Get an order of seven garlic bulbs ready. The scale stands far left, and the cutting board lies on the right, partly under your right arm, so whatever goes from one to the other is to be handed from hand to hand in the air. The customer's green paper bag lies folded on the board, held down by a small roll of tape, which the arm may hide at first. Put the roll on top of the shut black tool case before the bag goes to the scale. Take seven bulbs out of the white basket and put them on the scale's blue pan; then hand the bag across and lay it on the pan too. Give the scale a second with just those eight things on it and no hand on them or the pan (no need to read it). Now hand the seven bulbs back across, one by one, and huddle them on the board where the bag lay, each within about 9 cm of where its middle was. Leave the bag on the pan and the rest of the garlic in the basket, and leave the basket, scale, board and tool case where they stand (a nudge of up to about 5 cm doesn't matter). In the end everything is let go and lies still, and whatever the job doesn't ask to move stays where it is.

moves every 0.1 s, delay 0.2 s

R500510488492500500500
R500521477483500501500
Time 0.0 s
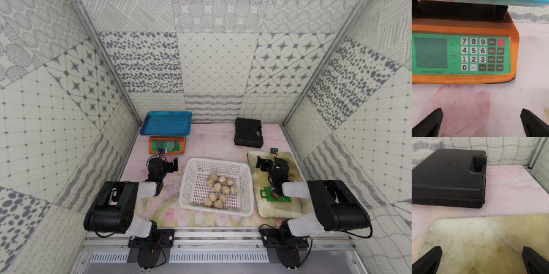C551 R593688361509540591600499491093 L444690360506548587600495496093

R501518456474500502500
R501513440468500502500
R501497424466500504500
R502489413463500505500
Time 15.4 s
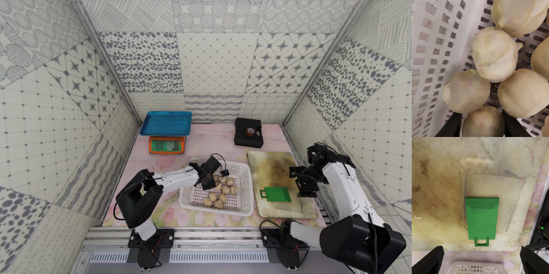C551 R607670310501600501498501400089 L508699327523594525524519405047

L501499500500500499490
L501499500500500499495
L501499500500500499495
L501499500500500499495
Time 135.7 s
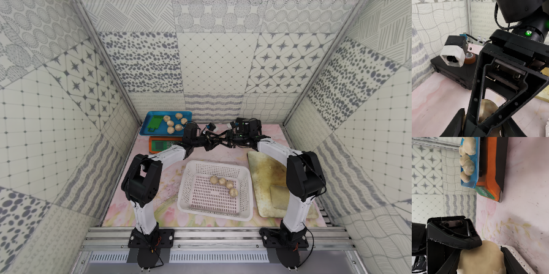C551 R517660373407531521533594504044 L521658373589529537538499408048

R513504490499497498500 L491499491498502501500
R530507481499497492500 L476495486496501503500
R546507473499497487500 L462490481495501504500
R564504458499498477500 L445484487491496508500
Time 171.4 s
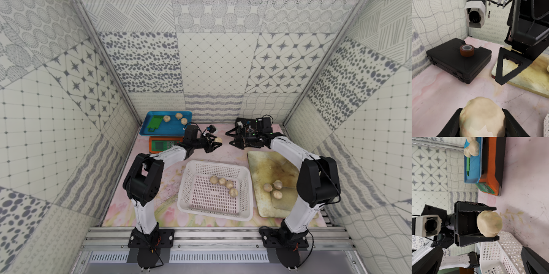C551 R531653369407531521532595504091 L521663372588532535539496408046

L500486501503500498500
L500488500
L500489500
L500489500
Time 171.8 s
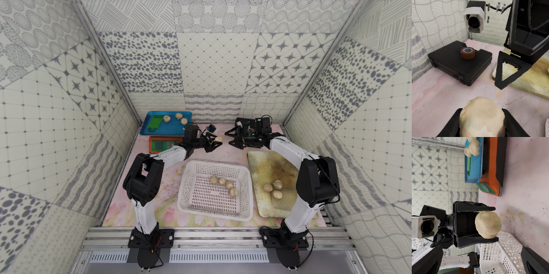C551 R530653369407530520532595504091 L521661373588531536539497408046

L500490500
L500493500
L500497499
hold
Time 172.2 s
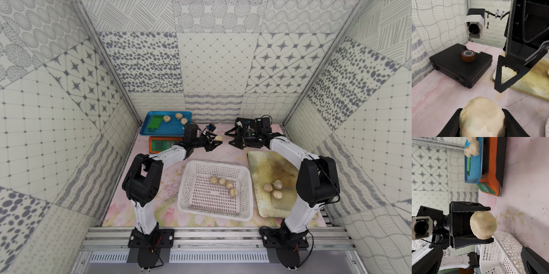C551 R530653369407530521532595504091 L521659373588529537539498408046

L500503499
L500503499
L500503499
L500503499
L500503499
L500503499
L500503499
L500503499
L500503500
L500503500
L500503500
R494500504500502500500 L500503500
R487501509500503500500 L500503500
R475504511 L500502500
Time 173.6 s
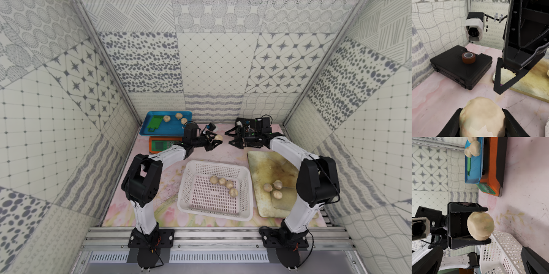C551 R530653369407531521532595504091 L521658373589528537539499408046

R466508512 L500503500
R468509510 L500502500
R475508507501501501500 L500502500
R487503506502501501495 L500502500
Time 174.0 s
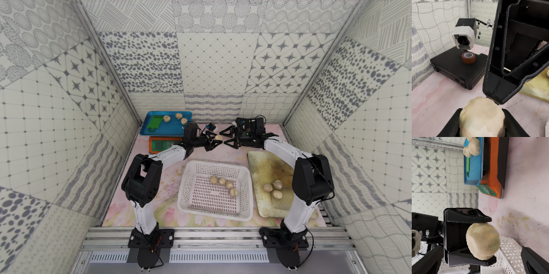C551 R522655371407531520533594503091 L521658373589528537539499408046

R495500506502501501495 L500502500
R499498505502501501490 L500502500
R499498504502500500490 L500502500
R500498503502500500490 L500502500
